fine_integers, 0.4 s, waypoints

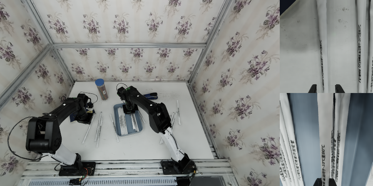R 338 -5 68, -2 -2 -100, 21 -98 2, 7. L 272 298 63, -1 0 -100, -16 -99 0, 20. Camera -128 -52 861, 64 -2 -76, -2 -100 1
33843,-530,6809,31042,3251,-293,684,27238,29830,6277,31273,-2562,-101,1999

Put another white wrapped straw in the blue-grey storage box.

33843,-530,4309,31057,3395,-266,524,27238,29830,3277,31239,-2559,-95,2072
